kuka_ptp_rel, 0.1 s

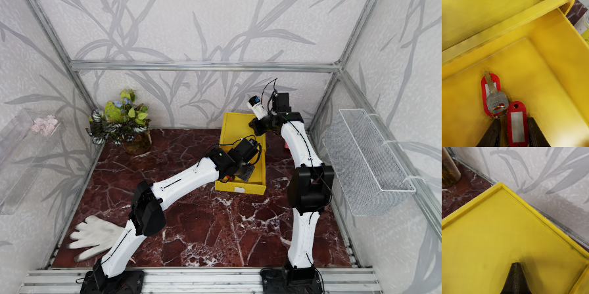R joints 4 122 118 -44 -28 -26, 555 -194 233, 56 50 -65, 65 -76 -3, 0. L joints -54 135 132 -52 -12 -16, 372 -155 170, 49 -34 -80, -58 -82 0, 31. Camera -108 -49 898, 63 -1 -78, 0 -100 1

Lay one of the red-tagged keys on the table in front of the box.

R: PTP_REL {A1 0.05, A2 -0.10, A3 -0.17, A4 0.08, A5 0.03, A6 0.04}
L: PTP_REL {A1 0.04, A2 0.21, A3 0.58, A4 -0.49, A5 0.07, A6 -0.06}
L: GRIP(22.6)
